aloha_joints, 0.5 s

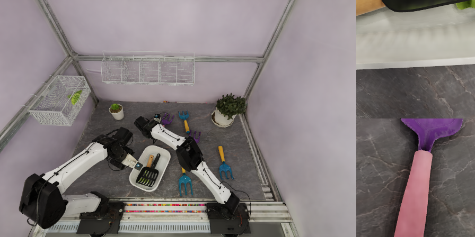R joints 49 151 137 -59 32 54, 437 69 47, 56 -15 -82, -20 -98 4, 55. L joints -25 74 53 -61 -2 93, 213 210 111, 13 -4 -99, -87 47 -14, 51. Camera -120 -46 889, 63 -2 -78, 0 -100 2
[-0.428, 1.283, 0.927, -1.058, -0.028, 1.624, 0.56, 0.859, 2.629, 2.390, -1.023, 0.554, 0.946, 0.60]

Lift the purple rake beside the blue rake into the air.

[-0.423, 1.295, 0.912, -1.030, 0.008, 1.638, 0.57, 0.836, 2.681, 2.344, -0.878, 0.610, 0.966, 0.61]
